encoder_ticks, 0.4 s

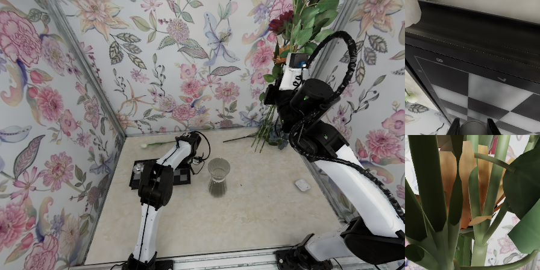R joints 32 85 110 -12 39 -9, 389 -187 579, 98 -14 17, -14 -99 2, 3. L joints -24 132 111 -66 -32 58, 453 201 63, 25 47 -85, -94 -7 -32, 26. Camera -78 71 832, 69 -2 -72, -7 -100 -3
2416,3018,3294,1907,2486,1948,3,1776,3552,3307,1301,1687,2704,26

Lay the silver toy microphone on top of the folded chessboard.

2416,3018,3294,1907,2486,1948,0,1776,3552,3307,1301,1682,2701,47
